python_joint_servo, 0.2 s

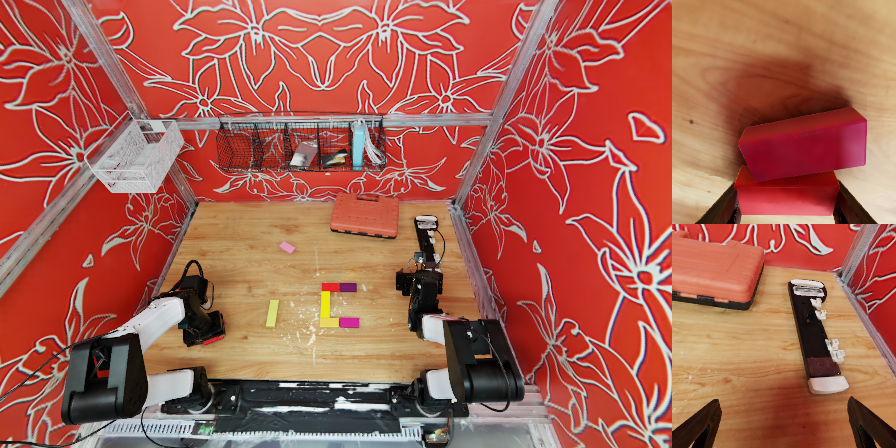R joints 3 81 17 37 12 -3, 353 -324 86, 88 -16 -44, -11 -98 15, 93. L joints 7 74 31 -47 -1 -15, 164 325 16, -1 0 -100, 39 -92 -1, 59. Camera -121 -82 899, 64 3 -77, 1 -100 -2
right.servo_j([0.049, 1.420, 0.290, 0.646, 0.209, -0.061])
right.gripper.move(0.093)
left.servo_j([0.114, 1.296, 0.541, -0.822, -0.012, -0.261])
left.gripper.move(0.059)

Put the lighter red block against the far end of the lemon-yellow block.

left.servo_j([0.116, 1.283, 0.563, -0.857, -0.011, -0.259])
left.gripper.move(0.046)
